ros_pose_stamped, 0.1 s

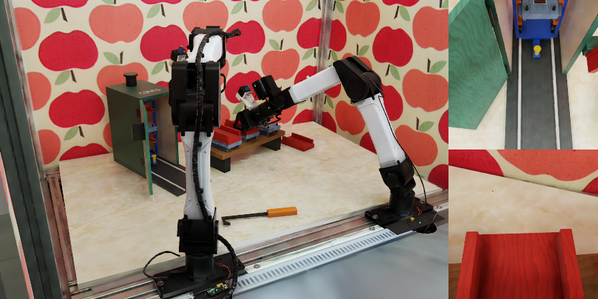R 548 -91 123, 79 22 -57, 27 -96 1, 64. L 377 192 295, 66 24 -71, 34 -94 -1, 79. Camera -699 577 632, 83 -40 -40, -43 -90 0
right_pose: {position: {x: 0.5480, y: -0.0906, z: 0.1231}, orientation: {x: -0.878, y: -0.123, z: -0.459, w: 0.061}}
right_gripper: {position: 0.0639}
left_pose: {position: {x: 0.3769, y: 0.1921, z: 0.2948}, orientation: {x: -0.912, y: -0.156, z: -0.374, w: 0.068}}
left_gripper: {position: 0.0789}

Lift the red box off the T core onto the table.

right_pose: {position: {x: 0.5471, y: -0.0928, z: 0.1247}, orientation: {x: -0.884, y: -0.124, z: -0.447, w: 0.059}}
right_gripper: {position: 0.0524}
left_pose: {position: {x: 0.3770, y: 0.1922, z: 0.2949}, orientation: {x: -0.911, y: -0.156, z: -0.374, w: 0.069}}
left_gripper: {position: 0.0787}
